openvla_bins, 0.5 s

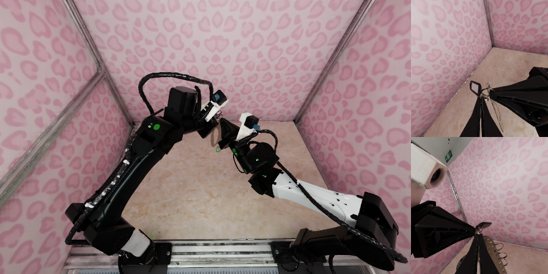R 63 -56 567, -46 -83 32, 79 -22 58, 2. L 33 -71 566, 61 -22 76, 59 77 -24, 2. Camera 800, -1 -64 -77

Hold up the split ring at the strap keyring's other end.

128 128 128 128 128 128 0 128 130 129 126 128 130 0
